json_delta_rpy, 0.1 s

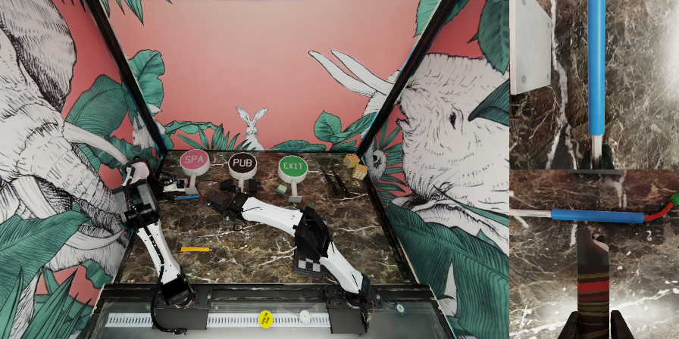R 290 123 69, 37 1 -93, 1 -100 -1, 23. L 398 444 47, 5 -33 -94, -99 -13 0, 6. Camera -118 60 892, 64 -1 -77, 0 -100 1

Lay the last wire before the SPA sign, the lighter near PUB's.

{"right": {"position": {"x": 0.4, "y": 0.7, "z": 0.8}, "rotation": {"roll": 0.0, "pitch": 0.0, "yaw": 0.1}, "grip": 0.19}, "left": {"position": {"x": -0.1, "y": -0.6, "z": -2.9}, "rotation": {"roll": 0.0, "pitch": 0.3, "yaw": -0.1}, "grip": 0.02}}
